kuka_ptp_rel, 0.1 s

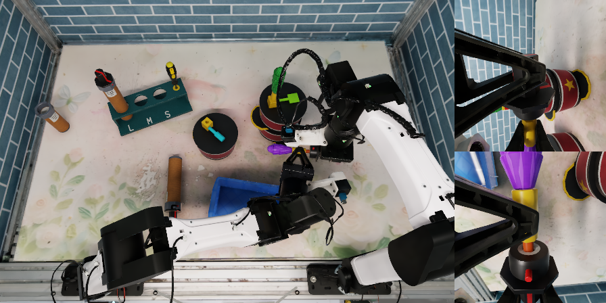R joints 14 94 88 -84 2 -67, 277 -239 169, -1 -2 -100, 99 -14 -1, 20. L joints -74 122 86 8 -57 61, 277 -176 164, 93 -24 -26, -28 -2 -96, 14. Camera 10 -12 845, 37 1 -93, 0 -100 -1

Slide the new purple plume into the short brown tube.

R: PTP_REL {A1 0.04, A2 0.00, A3 -0.01, A4 0.06, A5 0.02, A6 0.02}
R: GRIP(8.3)
L: PTP_REL {A1 0.01, A2 -0.08, A3 -0.19, A4 0.13, A5 0.03, A6 0.01}
L: GRIP(12.2)
